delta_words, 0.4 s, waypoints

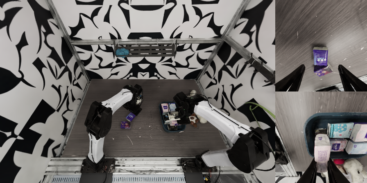R 273 680 291, 1 100 2, -7 -2 100, 20. L -40 720 385, 0 100 0, 80 0 -60, 80. Camera 801, 0 78 63, 100 0 0

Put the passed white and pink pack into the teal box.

R near 4 tipnear 1 close 12 L open 1
